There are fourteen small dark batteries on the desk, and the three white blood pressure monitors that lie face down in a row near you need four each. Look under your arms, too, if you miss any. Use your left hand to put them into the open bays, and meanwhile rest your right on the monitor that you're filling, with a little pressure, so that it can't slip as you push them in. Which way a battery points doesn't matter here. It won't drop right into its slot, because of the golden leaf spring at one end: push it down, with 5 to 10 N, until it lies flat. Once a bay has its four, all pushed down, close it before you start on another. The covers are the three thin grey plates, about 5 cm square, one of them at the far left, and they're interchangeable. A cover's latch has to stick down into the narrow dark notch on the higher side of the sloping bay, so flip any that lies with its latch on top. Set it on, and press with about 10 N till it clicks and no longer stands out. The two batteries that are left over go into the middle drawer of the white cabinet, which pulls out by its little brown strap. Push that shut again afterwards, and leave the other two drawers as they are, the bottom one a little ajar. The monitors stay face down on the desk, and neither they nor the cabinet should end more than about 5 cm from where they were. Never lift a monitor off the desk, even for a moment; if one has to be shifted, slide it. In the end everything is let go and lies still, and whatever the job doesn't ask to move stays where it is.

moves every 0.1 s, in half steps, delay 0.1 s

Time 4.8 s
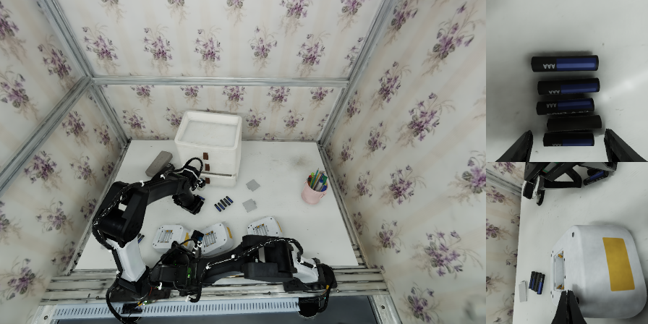C550 R438706316458549576564576487000 L448720358506599510586500449063

R505508503 L497504494
R506506501 L497504494
R504504500 L497504494
R504504500 L497502496
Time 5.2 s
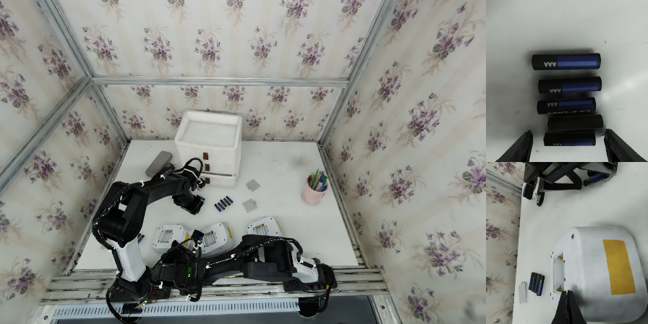C550 R438706317458548576564576487000 L448720358505599510586501449063

R504504500 L499502497
R504504500
R504504500
R504504500
R504504500
R504504500
R504504500
R504504500
R504504500
R504504500
R502502501
R502502501
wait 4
L501500498500500500474
L501500498500500500474
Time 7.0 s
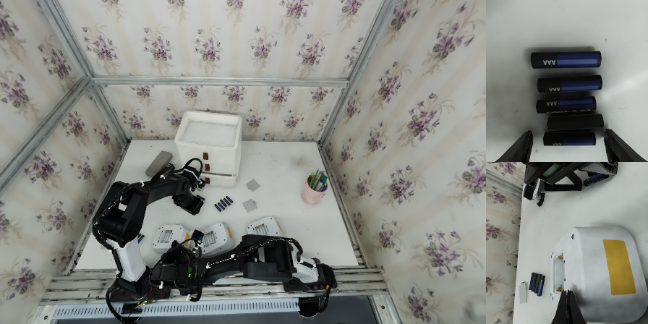C550 R438706317457548577564576487000 L448720358505599510586501449057

L501500498500500500486
L498500499500500500493
L499500497500500500493
L499500497500500500493
L505480498499502497490
L512462500501502494490
